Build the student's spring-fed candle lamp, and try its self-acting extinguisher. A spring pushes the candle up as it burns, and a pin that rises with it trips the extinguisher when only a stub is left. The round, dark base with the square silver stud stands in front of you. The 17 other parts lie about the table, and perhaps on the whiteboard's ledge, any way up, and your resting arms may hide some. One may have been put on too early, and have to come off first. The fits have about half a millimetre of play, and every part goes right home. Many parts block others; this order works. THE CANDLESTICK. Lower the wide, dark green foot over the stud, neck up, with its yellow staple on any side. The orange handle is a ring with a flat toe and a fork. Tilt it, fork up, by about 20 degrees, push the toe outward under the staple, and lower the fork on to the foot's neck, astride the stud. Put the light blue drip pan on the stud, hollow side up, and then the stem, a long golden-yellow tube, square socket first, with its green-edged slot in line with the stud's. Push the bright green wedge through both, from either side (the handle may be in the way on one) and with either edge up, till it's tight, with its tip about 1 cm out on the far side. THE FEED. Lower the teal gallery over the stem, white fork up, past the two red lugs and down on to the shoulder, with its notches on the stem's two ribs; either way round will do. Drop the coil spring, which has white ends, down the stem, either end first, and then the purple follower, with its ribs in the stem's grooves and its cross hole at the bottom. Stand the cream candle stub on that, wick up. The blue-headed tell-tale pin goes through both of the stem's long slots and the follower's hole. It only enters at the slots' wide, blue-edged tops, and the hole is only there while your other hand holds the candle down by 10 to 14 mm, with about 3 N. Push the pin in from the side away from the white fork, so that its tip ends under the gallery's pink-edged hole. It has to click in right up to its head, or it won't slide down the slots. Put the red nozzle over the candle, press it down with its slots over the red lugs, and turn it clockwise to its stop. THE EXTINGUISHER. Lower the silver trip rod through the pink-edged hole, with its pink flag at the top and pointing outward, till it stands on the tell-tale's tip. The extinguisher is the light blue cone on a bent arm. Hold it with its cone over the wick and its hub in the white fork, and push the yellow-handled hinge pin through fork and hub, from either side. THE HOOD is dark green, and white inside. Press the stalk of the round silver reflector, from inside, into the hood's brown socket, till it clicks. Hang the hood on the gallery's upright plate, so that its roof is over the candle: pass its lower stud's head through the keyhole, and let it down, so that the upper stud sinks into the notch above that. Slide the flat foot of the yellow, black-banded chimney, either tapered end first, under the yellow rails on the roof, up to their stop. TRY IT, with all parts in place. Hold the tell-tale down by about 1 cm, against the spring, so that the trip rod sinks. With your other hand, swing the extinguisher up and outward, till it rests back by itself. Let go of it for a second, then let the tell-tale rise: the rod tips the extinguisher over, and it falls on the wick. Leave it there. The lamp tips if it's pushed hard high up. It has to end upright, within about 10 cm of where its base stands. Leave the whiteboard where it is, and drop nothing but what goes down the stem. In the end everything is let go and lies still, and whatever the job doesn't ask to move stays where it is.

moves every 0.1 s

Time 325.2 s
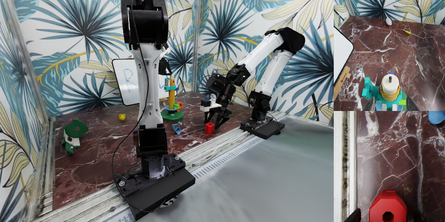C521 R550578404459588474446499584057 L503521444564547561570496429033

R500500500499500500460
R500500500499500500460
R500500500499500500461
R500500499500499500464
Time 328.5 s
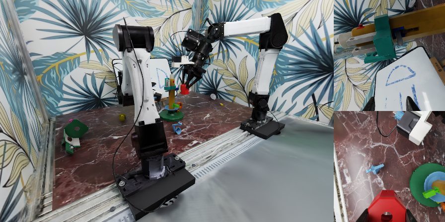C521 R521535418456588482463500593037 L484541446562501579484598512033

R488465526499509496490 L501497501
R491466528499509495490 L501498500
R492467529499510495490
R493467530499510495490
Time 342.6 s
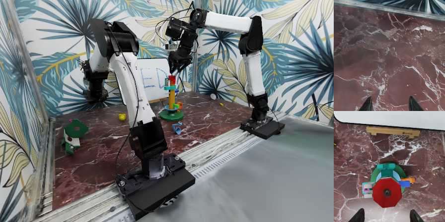C521 R510522446469587539576499565050 L404562444465575556575487565039

L448532446485435482500
L455525449488442488500
L460520453490449493500
L471516461492462496500
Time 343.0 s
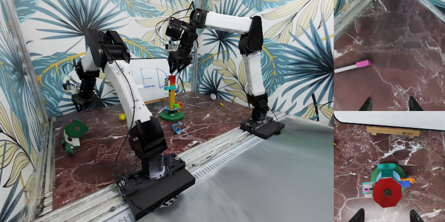C521 R510522446469587539576499565050 L385567434451584524523486596039

L478512470494472498500
L488512477494483499500
L494511482494490499500
L497512484494494499500
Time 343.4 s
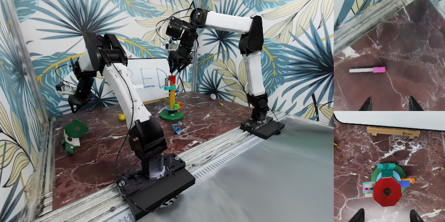C521 R510521446468587539576499565050 L381567431448584515507486599039

R501502500 L497511487494496499500
R501502500 L496511488495496499500
R501502500 L496511488495497499500
L497510490496498499500
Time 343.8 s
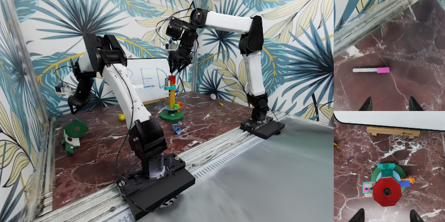C521 R510521446468587539576499565050 L381568429448585512505489599039

L498507492497498499500
L499503496
hold
hold
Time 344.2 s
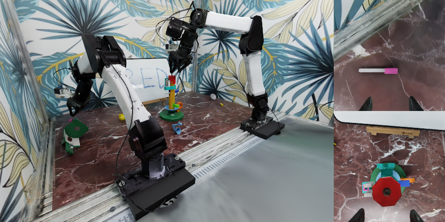C521 R510521446468587539576499565050 L380570427449586509503491600039

L500498501
L500498501
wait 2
L498501501
L496504502500501499500
L492508502
L490513501501501498500
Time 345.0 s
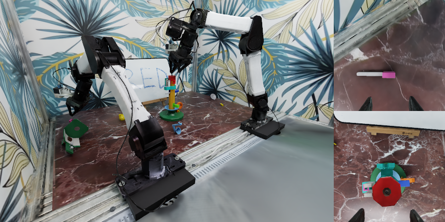C521 R510521446468587539576499565050 L378570428448585509502490600039

L491516500
L492516502501502498500
L493514506501503499500
L494512508502503499500
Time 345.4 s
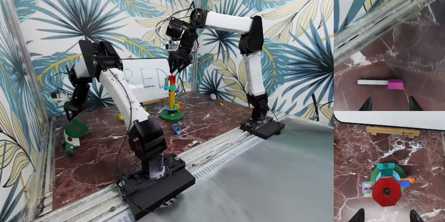C521 R510521446469587539576499565050 L376575426450586507501492600039

L495508508502503499500
L495507506502503500500
L495507505502503500500
L495509505502503500500
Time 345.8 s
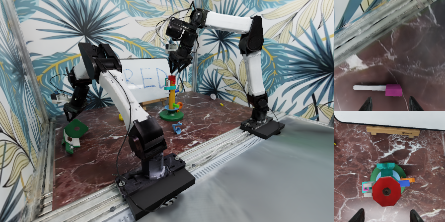C521 R510521446469587539576498565050 L375577427450586508501491600039

L496509505501503499500
L497509505501503499500
L497507505501503499500
L499505504502503499500
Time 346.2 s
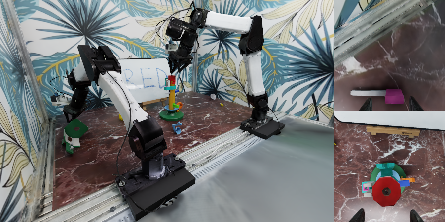C521 R510521446469587539576499565050 L374579427450586507501492600039

L499503504502503499500
L499503504502503499500
L500503504501503499500
L500503504501503499500
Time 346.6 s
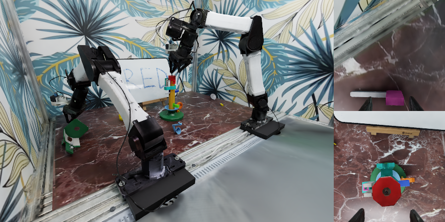C521 R510521446469587539576499565050 L373579427450586508501491600039

L500503504501503499500
L500502504501503499500
L500501503
L499500502
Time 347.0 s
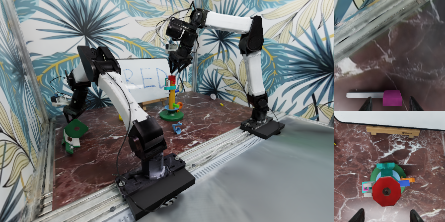C521 R510521446469587539576499565050 L374580428451587509503491600039

L499499502
hold
hold
hold
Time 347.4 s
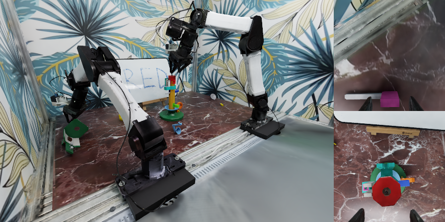C521 R510521446469587539576499565050 L373580428451587510504490599039

hold
L501501499500499500461
L501501499500499500461
L501501499500499500482
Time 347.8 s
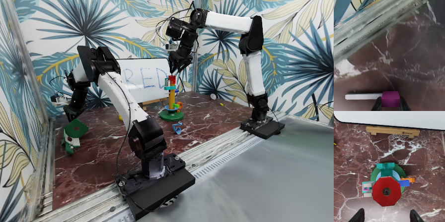C521 R510521446469587539576499565050 L373580428451586510503490599018

L501501499500499500483
L501501499500499500483
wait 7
L501501499
L502501499
L502501499
L502501499
L502501499
L502501499
L502501499
L502501499
R502499499502495498500 L504498498
R503497498505491496500 L506496498
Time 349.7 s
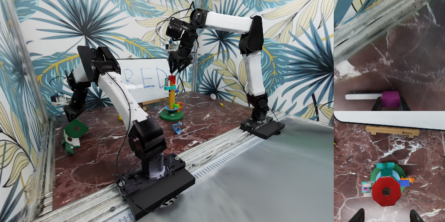C521 R510522446469587539575498566050 L373580428450586510503490599018

R507493495511480491500 L512489499501500499490
R511488493517470487500 L517482500502500499490
R516483491523460481500 L525470509508501501490
R518480491527453477500 L529457520513502503490
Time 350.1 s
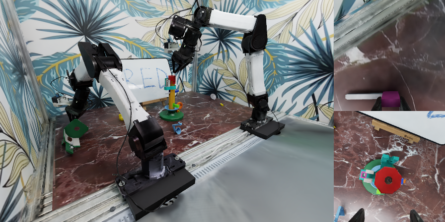C521 R513520443468585541558483580050 L377580426451587508501491600018

R517481493527455477500 L537442537523504505490
R516485494525459478500 L537429551531505507490
R512489496520470483500 L542423555537506506490
R508492498514478487500 L546421555540507505490
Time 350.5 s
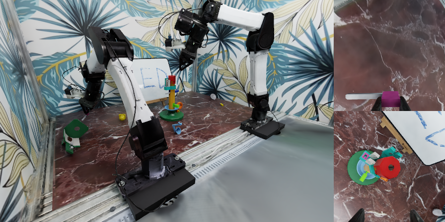C521 R518514440466581548515455588050 L395568435453584528506471596018

R504495500509487492500 L553424549540508503490
R502498501506492495500 L558426545540509501490
R501498500503495497500 L562427539540510500490
R501498499502496498500 L564426534540512498490
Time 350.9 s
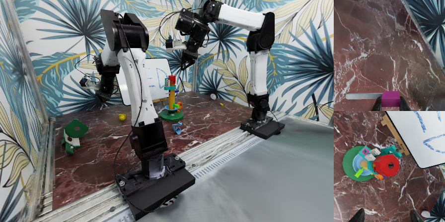C521 R519514440467581549506450586050 L416554442459573555511444582018

R500498499501497499500 L566427527540513497490
R500497499 L568426522540514496490
R500497499 L571429514539516495490
R500498499 L573429509539517494490
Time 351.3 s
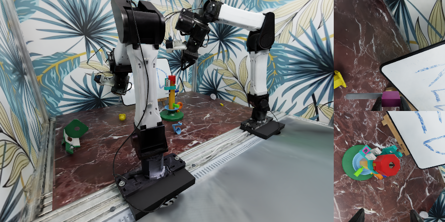C521 R519514440467581549504449586050 L440543443472557578513422561018

R500497500 L574430505539519492490
R500498500 L575430503539520491490
L576429505539522490490
L577427506538524489490
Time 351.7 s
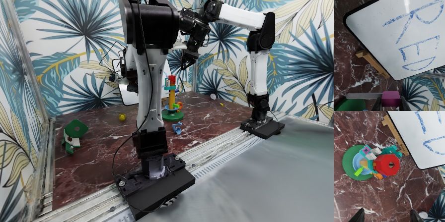C521 R519513440467581549503449586050 L460535441490538592511409539018

L577428507536526488490
L576430505534528487490
L568438501530525489490
L560444497526523491490
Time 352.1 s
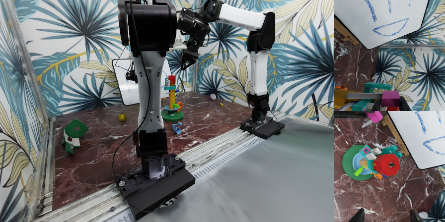C521 R519513440467581549503449586050 L486525442520514597501401514018

L543454496521517494490
L529461496518512497490
L516470497515508499490
L510477498513505500490
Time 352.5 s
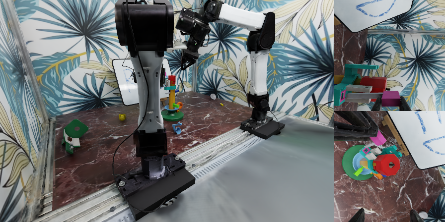C521 R519513440467581549503449586050 L493521441529505595497400506018

L507483500511504501490
L506487500510504502490
L506488500510504502490
L506488500509503502490
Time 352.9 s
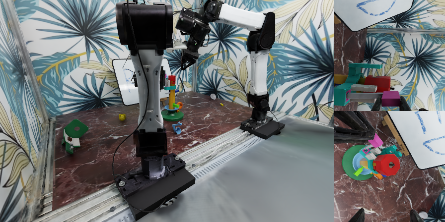C521 R519513440467581549503449586050 L494523441530503595496400504018

L505490500508503502490
L505492501506503502490
L505491501505503502490
L505491501505503502490
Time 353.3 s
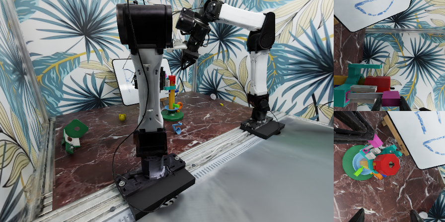C521 R519513440467580549503449586050 L494523441530501595496400502018

L505491500504503501490
L505491500504503501490
L505491500504503502490
L505491500504503502490
L505491500504503502490
L504491500504502502490
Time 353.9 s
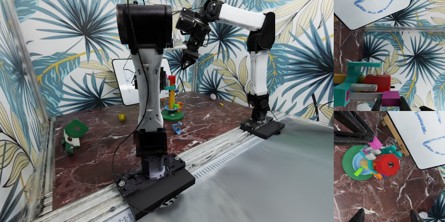C521 R519513440467580549503449586050 L494523441531501595496400502018

L502491501504501502490
L501491501504500502490
L500491501504500501490
L500492501503500501490
